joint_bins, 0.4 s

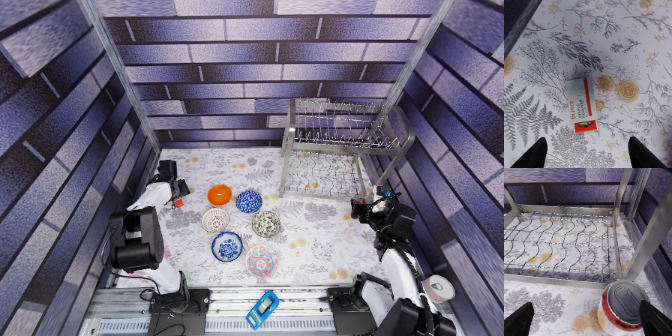R joints -25 50 20 5 -22 -10, 297 -378 163, 92 -2 -39, -3 -100 -1, 94. L joints 8 94 61 -29 -9 -19, 383 389 96, 44 23 -87, 49 -87 2, 73. Camera -130 56 884, 64 0 -77, -1 -100 -1

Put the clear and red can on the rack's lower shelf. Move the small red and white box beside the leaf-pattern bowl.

95 121 128 117 109 117 255 130 145 154 104 129 118 192
